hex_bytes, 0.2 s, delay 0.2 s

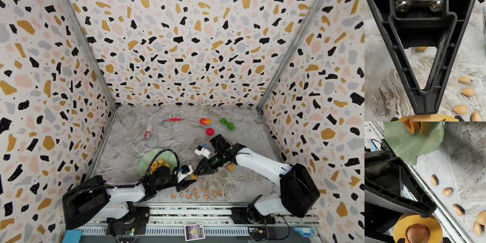R 86 743 297, -76 58 -27, 54 81 24, 29. L 58 758 285, 91 30 30, 31 0 -95, 44. Camera 876, 1 76 65, 100 -1 0

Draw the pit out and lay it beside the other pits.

7FD80080C800800800B098008008008008008008B7
